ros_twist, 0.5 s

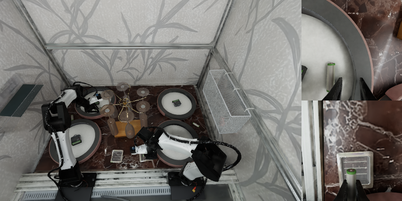R 126 -84 50, -5 25 -97, 100 7 -3, 13. L 452 291 58, 10 -50 -86, -89 -43 14, 29. Camera -139 -90 904, 63 -2 -78, -1 -100 1

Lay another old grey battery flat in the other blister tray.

right_twist: {linear: {x: 0.000, y: -0.001, z: -0.004}, angular: {x: 0.00, y: 0.00, z: 0.00}}
right_gripper: {position: 0.000}
left_twist: {linear: {x: 0.000, y: -0.001, z: -0.004}, angular: {x: 0.01, y: 0.00, z: 0.00}}
left_gripper: {position: 0.029}
